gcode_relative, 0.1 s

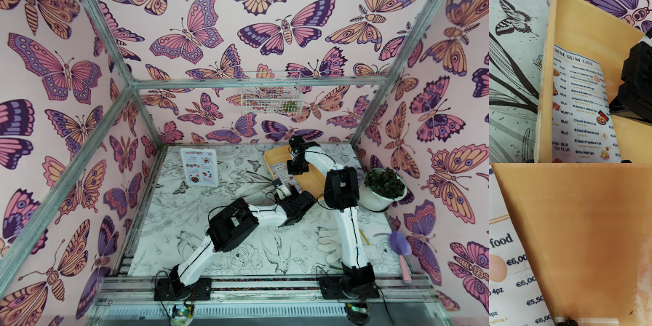R 519 -188 17, 20 2 -98, 1 -100 -2, 0. L 388 -112 80, 92 3 -38, 23 -84 50, 53. Camera -118 68 880, 64 1 -77, -1 -100 -1

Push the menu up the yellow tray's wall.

T1 G91 G1 X-2.1 Y4.2 Z-0.1 A-0.1 B0.7 C0.0 S0.0
T2 G91 G1 X0.4 Y-1.8 Z1.0 A0.0 B0.0 C0.0 S53.9
